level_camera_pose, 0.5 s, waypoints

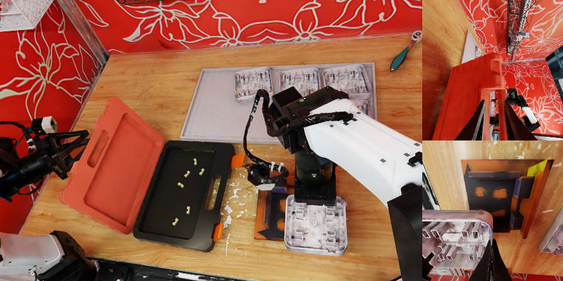R 43 609 285, -1 100 -2, 17 2 98, 2. L -423 510 434, 83 13 54, 19 -98 -5, 32. Camera 705, -21 79 58, 97 26 0
R511652321499600498517502598002 L394628358583513554519402495032

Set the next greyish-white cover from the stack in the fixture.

R499657320497600500519500598000 L394628358583513555519402495032
